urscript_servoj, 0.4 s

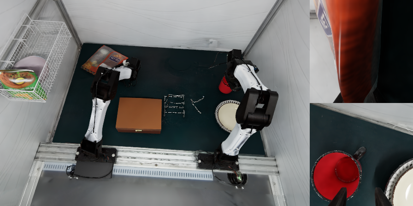R joints -3 107 85 -52 26 64, 405 -408 130, 22 -45 -86, -94 -33 -7, 39. L joints -16 143 97 -22 -66 25, 523 318 27, 40 83 -38, -17 -34 -92, 31. Camera -158 10 927, 46 2 -89, 6 -100 1
servoj([-0.0566, 1.8601, 1.4794, -0.9024, 0.4605, 1.1186]) # right
rq_move(148) # right
servoj([-0.2878, 2.4899, 1.6930, -0.3893, -1.1463, 0.4276]) # left
rq_move(171) # left

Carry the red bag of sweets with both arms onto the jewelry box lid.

servoj([0.1629, 1.8458, 1.5336, -0.9537, 0.2496, 1.1358]) # right
rq_move(144) # right
servoj([-0.2519, 2.2329, 1.1756, 0.3909, -0.9472, 0.9632]) # left
rq_move(255) # left
